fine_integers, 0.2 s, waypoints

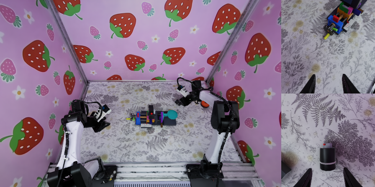R 475 -262 66, 40 31 -86, 63 -78 1, 53. L 239 270 185, 41 -53 -75, -79 -61 0, 44. Camera -123 66 883, 64 0 -77, -1 -100 0
47512,-26216,6591,-27162,-9666,-7421,5261,23904,26959,18513,24013,-11828,9144,4411

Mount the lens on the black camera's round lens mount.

48464,-25699,4763,-27340,-9589,-7216,5360,23876,26939,18502,24009,-11819,9128,4464
